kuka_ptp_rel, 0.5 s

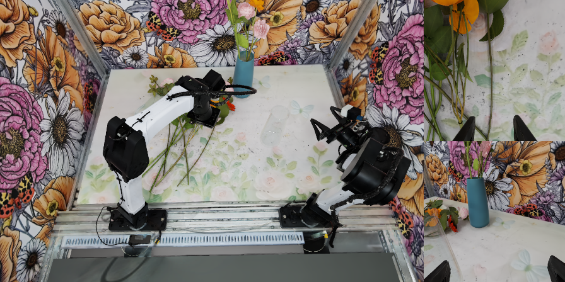R joints -41 88 20 66 -73 0, 318 -369 185, 85 53 0, 53 -85 -1, 94. L joints -38 109 97 -65 -2 -14, 324 49 150, 20 -12 -97, -43 -90 2, 38. Camera -160 22 888, 48 1 -88, -1 -100 -2

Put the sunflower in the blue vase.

R: GRIP(94.3)
L: PTP_REL {A1 -0.06, A2 0.08, A3 0.07, A4 -0.14, A5 -0.15, A6 -0.13}
L: GRIP(38.5)
